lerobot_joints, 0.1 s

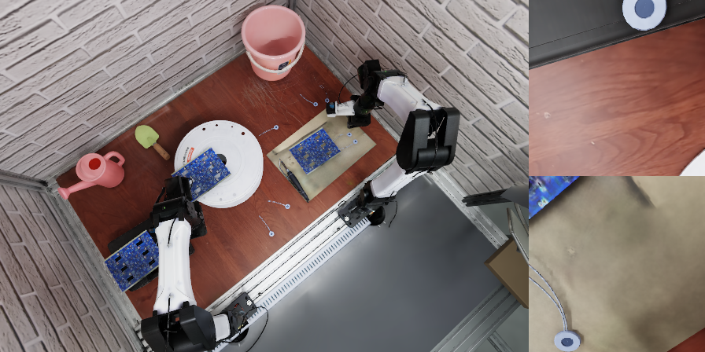R joints -33 99 66 -56 -5 -82, 259 -460 57, 3 7 -100, 74 -67 -2, 36. L joints -23 105 81 -70 -4 -91, 298 190 94, -4 10 -99, 93 -37 -7, 36. Camera 145 41 918, 17 -14 -98, -63 -78 0
{"right_j1.pos": -33.0, "right_j2.pos": 99.1, "right_j3.pos": 65.7, "right_j4.pos": -56.3, "right_j5.pos": -5.2, "right_j6.pos": -81.7, "right_grip.pos": 40, "left_j1.pos": -23.1, "left_j2.pos": 104.8, "left_j3.pos": 81.0, "left_j4.pos": -69.8, "left_j5.pos": -4.5, "left_j6.pos": -91.3, "left_grip.pos": 40}

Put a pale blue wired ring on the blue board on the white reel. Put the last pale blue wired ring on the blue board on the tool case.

{"right_j1.pos": -30.4, "right_j2.pos": 103.1, "right_j3.pos": 71.8, "right_j4.pos": -58.8, "right_j5.pos": -3.5, "right_j6.pos": -63.7, "right_grip.pos": 40, "left_j1.pos": -29.6, "left_j2.pos": 99.8, "left_j3.pos": 76.3, "left_j4.pos": -67.7, "left_j5.pos": -2.4, "left_j6.pos": -83.5, "left_grip.pos": 40}
